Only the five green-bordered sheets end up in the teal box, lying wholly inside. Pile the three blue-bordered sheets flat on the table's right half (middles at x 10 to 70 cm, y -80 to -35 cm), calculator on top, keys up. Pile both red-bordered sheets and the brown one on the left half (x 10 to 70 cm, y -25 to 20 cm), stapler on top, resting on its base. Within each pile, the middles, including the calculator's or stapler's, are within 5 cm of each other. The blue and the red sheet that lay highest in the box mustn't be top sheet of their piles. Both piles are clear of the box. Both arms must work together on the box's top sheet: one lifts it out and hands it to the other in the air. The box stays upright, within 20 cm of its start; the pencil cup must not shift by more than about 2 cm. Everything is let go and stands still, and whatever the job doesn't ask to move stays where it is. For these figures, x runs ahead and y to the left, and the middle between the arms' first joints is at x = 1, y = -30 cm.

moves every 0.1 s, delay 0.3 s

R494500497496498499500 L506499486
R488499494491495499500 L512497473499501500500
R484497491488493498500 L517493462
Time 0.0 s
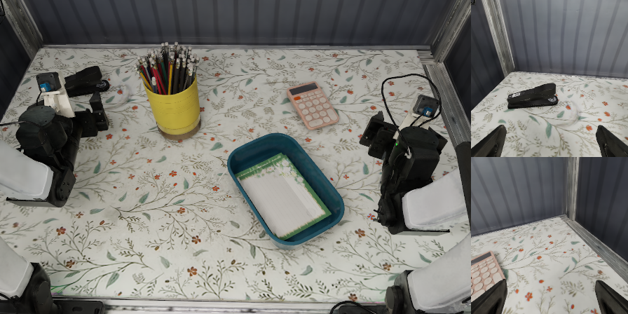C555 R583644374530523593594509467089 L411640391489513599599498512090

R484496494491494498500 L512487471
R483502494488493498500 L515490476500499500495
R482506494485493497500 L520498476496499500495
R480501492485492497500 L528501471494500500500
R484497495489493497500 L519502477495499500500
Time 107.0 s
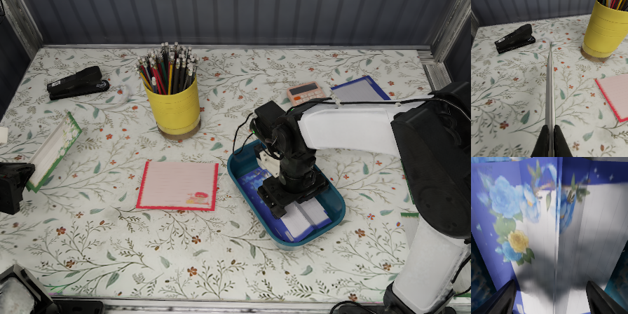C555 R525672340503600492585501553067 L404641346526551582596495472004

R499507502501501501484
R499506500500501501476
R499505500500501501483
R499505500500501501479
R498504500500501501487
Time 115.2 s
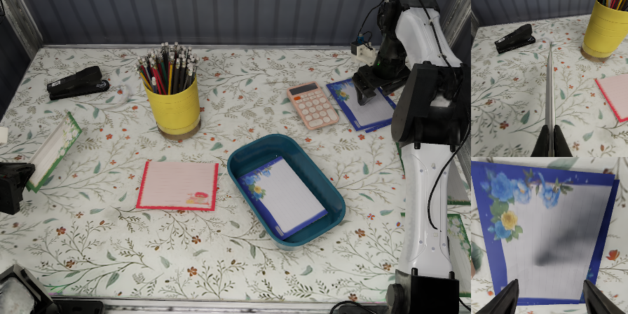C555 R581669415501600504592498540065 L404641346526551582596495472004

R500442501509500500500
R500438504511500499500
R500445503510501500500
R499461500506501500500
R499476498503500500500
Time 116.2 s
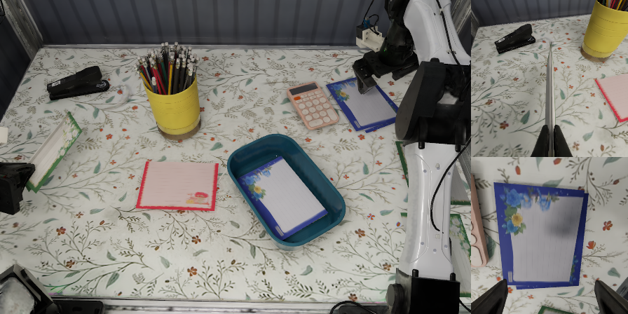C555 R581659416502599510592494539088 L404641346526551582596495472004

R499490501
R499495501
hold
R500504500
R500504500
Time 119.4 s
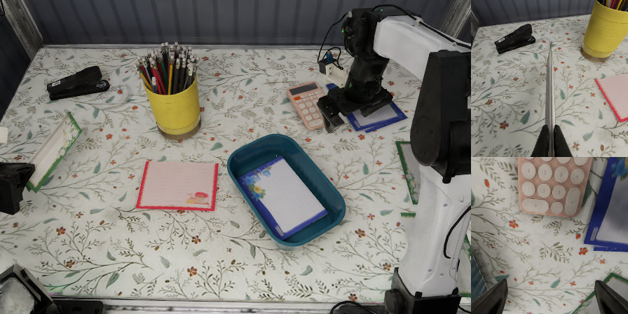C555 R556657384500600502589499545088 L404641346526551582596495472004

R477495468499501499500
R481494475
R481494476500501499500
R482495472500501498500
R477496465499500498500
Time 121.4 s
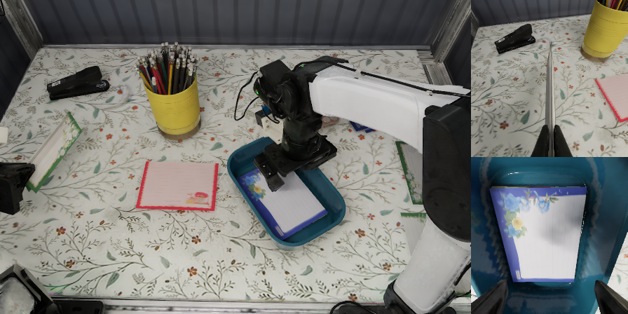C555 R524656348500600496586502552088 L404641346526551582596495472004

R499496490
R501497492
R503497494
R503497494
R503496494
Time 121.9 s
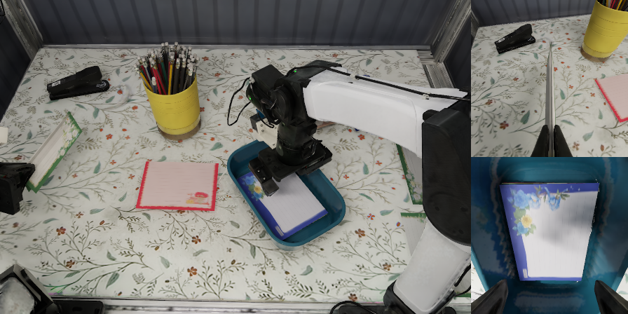C555 R522656346500600496586502551088 L404641346526551582596495472004

R503497494
R502497495
R502498497
hold
hold
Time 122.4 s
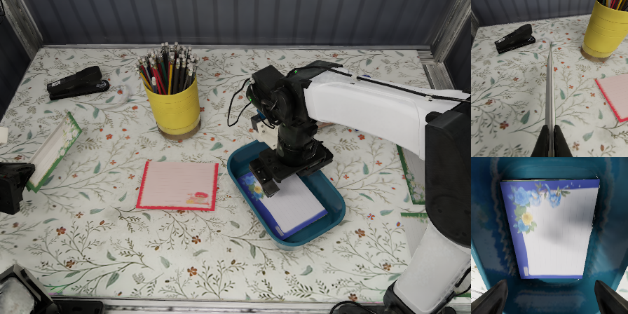C555 R522656345500600495586502551088 L404641346526551582596495472004

hold
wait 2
R498515503500499500500
R498527505
R497531505
R495533508500498500500
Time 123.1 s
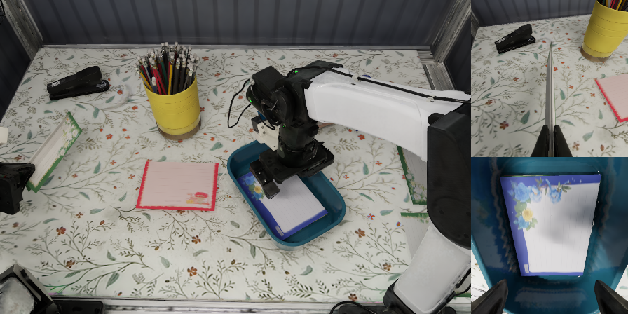C555 R522656344501600495586502551088 L404641346526551582596495472004

R494532510
R495530510
R496526509
R496523509
R497519508
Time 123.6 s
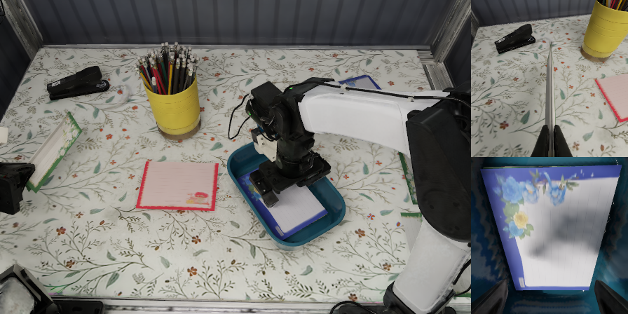C555 R522665344502600493586502551088 L404641346526551582596495472004

R499517506
R500516505
R500515504
R501515503
R502516501
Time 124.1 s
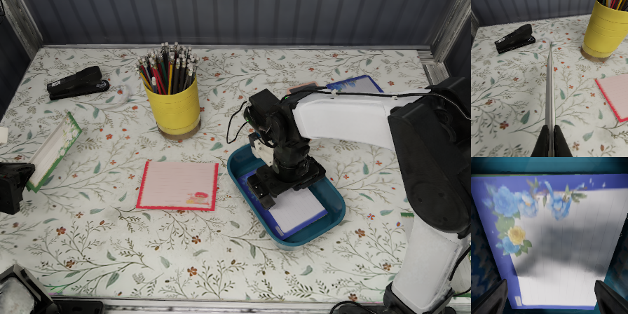C555 R521669345501600495586502552088 L404641346526551582596495472004

R504517500498498498500
R503515500498498498500
R502513502
R502511502
R502510502
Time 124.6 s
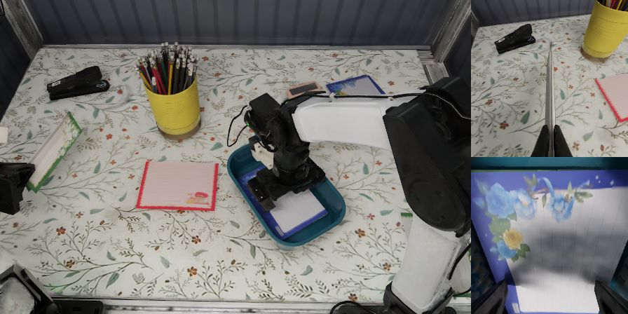C555 R521672345501600494585502552088 L404641346526551582596495472004

R502510502
R502510502
R502508501
R501507501
R501506501
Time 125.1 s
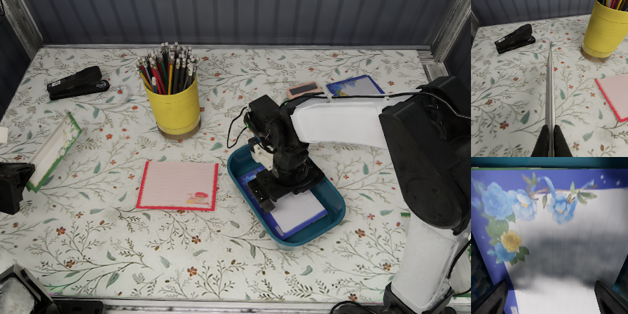C555 R521673345501600494585502552088 L404641346526551582596495472004

R501506500
R501506500
R501506500
R501505500
R501506500
R501505500
R501505500
R501505500
R501505500
R508508491495500496500
R514510481491500493500
R520510473489500492500
R524510467488500491500
R526510464488500491500
R528509462488500491500
R527509464489500491488
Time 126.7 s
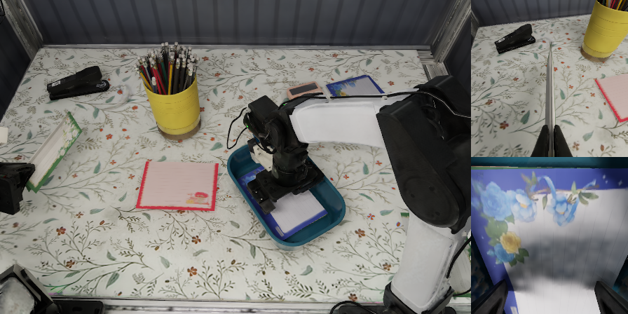C555 R521673345501600494585502553088 L404641346526551582596495472004

R527510464489500492488
R525510467489501492478
R524510468489501492484
R516510478492501494476
R509510488495501497484
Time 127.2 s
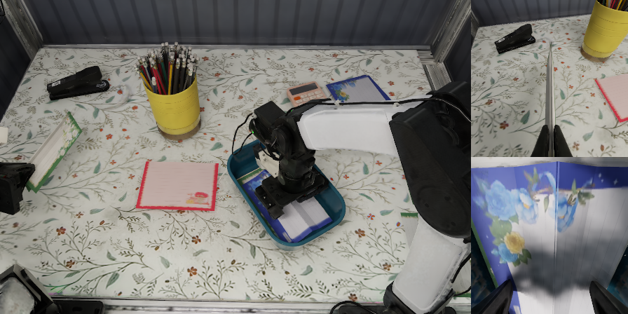C555 R524673341502600493585502553075 L404641346526551582596495472004

R505508494498501498476
R500507499500501500484
R500506497499501500476
R500505498499501500483
R500504498499501500478
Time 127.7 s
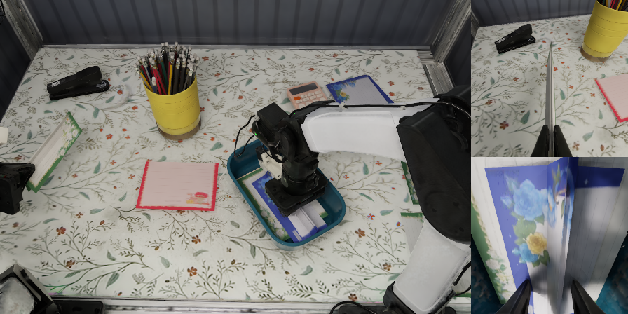C555 R526672340503600494585501553038 L404641346526551582596495472004

R500504497499501501487
R500505497498501501487
R500505497498501500493
R500504497499501500495
R501503497499501500495
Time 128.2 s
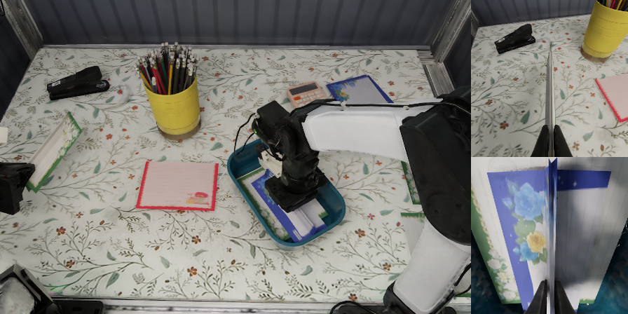C555 R525671340503600494585501553006 L404641346526551582596495472004

R500481498499501501495
R499459499500501501495
R498435501
R498417501502501502495
R501435497
R506461489
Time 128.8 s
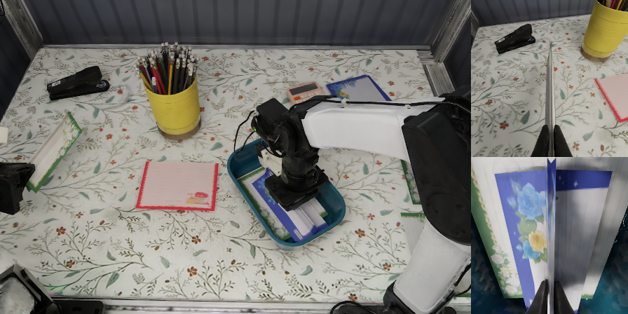C555 R525668341503600493585501553006 L404641346526551582596495472004

R509485485496501498495
R506491489497501499495
R502491493
R501491496
R500491497
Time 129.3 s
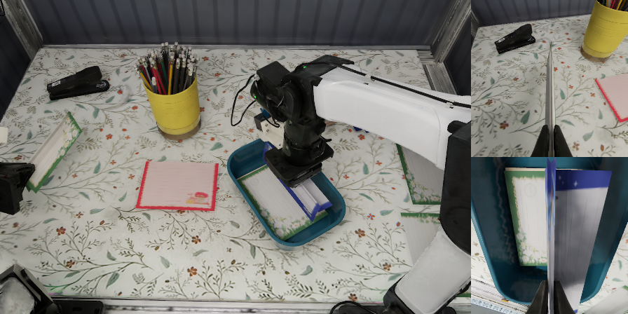C555 R524651342502600495585501553006 L404641346526551582596495472004

R499491499
R498493500
R497496501
R497498501
R498499501
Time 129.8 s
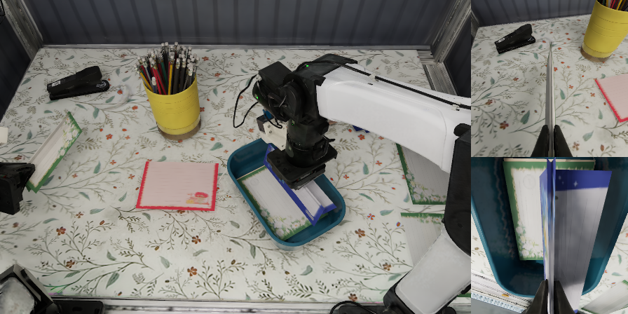C555 R526650340503600494585501553006 L404641346526551582596495472004

R498499501
hold
hold
hold
hold
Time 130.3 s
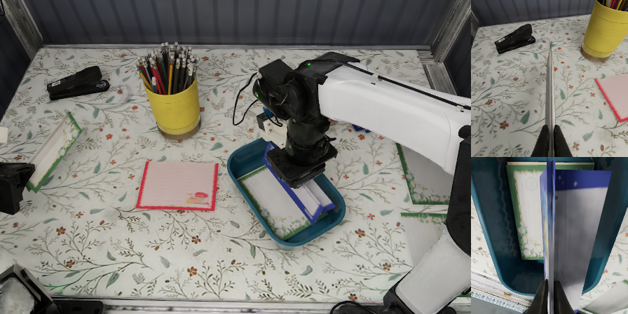C555 R525649341501600495585502553006 L404641346526551582596495472004

R509488514
R518475527500501500495
R525478536
R531493536497501498495
R532510530494499495495
R524513520494498496495
R522510523496497497495
